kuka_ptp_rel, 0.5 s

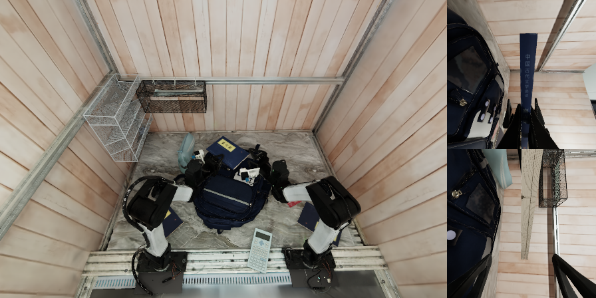R joints 24 102 38 60 -10 -91, 422 -89 163, 83 55 -7, 7 3 100, 93. L joints -25 104 41 61 17 -89, 416 54 168, 73 -68 -4, 3 -3 100, 9. Camera -117 52 888, 63 -1 -78, -2 -100 0

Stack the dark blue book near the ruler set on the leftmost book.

R: PTP_REL {A1 -4.54, A2 -25.61, A3 -4.05, A4 -37.00, A5 9.10, A6 19.80}
R: GRIP(93.1)
L: PTP_REL {A1 8.02, A2 -22.34, A3 -5.18, A4 -28.98, A5 2.21, A6 11.71}
L: GRIP(0.0)
